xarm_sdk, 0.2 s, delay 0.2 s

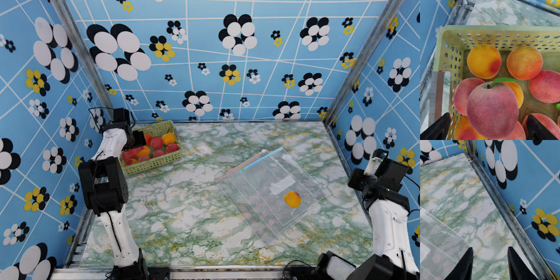R 287 -473 189, 66 -35 -66, -46 -89 0, 39. L 504 418 113, 44 18 -88, 38 -93 0, 87. Camera -108 61 884, 64 0 -77, -1 -100 -1
right.set_servo_cartesian([287.1, -473.5, 189.1, 179.6, -48.5, -26.9])
right.set_gripper_position(359)
left.set_servo_cartesian([504.3, 418.1, 112.7, 180.0, -28.3, 22.1])
left.set_gripper_position(801)

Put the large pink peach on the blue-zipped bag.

right.set_servo_cartesian([287.1, -473.5, 189.2, 179.6, -48.5, -26.9])
right.set_gripper_position(353)
left.set_servo_cartesian([516.4, 420.2, 81.6, 180.0, -28.0, 21.2])
left.set_gripper_position(805)
